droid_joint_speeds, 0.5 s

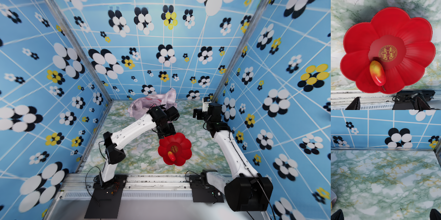R joints 1 71 59 -18 0 -1, 396 -304 254, 86 1 -50, 1 -100 0, 92. L joints -56 121 129 -86 7 -69, 233 -70 193, -1 -22 -97, 22 -95 22, 61. Camera -47 -53 799, 64 0 -77, 0 -100 0

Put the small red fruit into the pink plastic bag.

[0.00, 0.00, 0.00, 0.00, 0.00, 0.00, 0.00, -0.19, 0.30, 0.19, -0.09, 0.08, -0.31, 0.34]
